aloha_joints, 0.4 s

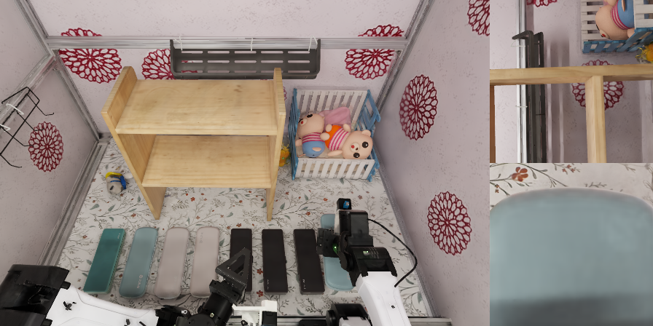R joints 0 44 33 -45 4 4, 218 -315 129, 57 -7 -82, -10 -100 2, 75. L joints -98 86 39 42 -69 87, 107 -59 244, 88 -48 -1, 1 4 -100, 91. Camera -127 -64 883, 64 0 -77, 0 -100 0
[-1.703, 1.501, 0.674, 0.732, -1.204, 1.522, 0.99, -0.004, 0.774, 0.583, -0.792, 0.064, 0.062, 0.82]

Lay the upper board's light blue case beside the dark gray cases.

[-1.654, 1.329, 0.538, 0.739, -1.135, 1.531, 1.00, -0.321, 0.834, 0.416, -0.530, -0.187, -0.255, 0.37]
